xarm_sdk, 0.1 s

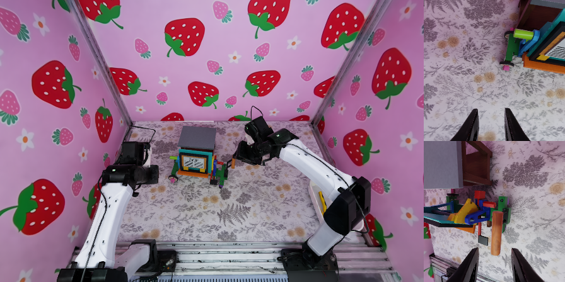R 343 -52 211, 33 42 -85, -9 -88 -47, 40. L 264 302 212, 49 -1 -87, 0 -100 1, 29. Camera -122 61 885, 64 0 -77, -1 -100 -1
right.set_servo_cartesian([342.6, -52.1, 211.0, -151.2, -14.5, -13.6])
right.set_gripper_position(363)
left.set_servo_cartesian([264.1, 302.4, 211.5, 179.2, -29.0, 0.6])
left.set_gripper_position(266)

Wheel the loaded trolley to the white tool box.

right.set_servo_cartesian([342.5, -51.7, 215.0, -147.1, -13.5, -15.6])
right.set_gripper_position(373)
left.set_servo_cartesian([263.7, 301.6, 219.1, 180.2, -29.6, -0.4])
left.set_gripper_position(264)
